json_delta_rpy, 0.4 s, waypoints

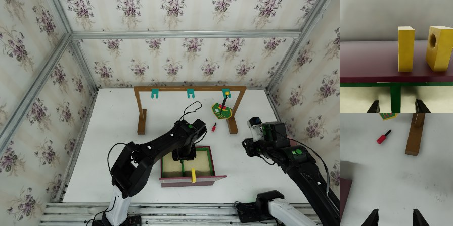R 241 -279 179, 62 6 -78, 9 -100 0, 39. L 241 2 81, 1 0 -100, -7 -100 0, 38. Camera -109 95 891, 61 -6 -79, -10 -99 0

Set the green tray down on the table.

{"left": {"position": {"x": 1.2, "y": 1.2, "z": 0.8}, "rotation": {"roll": 0.0, "pitch": -0.5, "yaw": -0.2}, "grip": 0.00}}
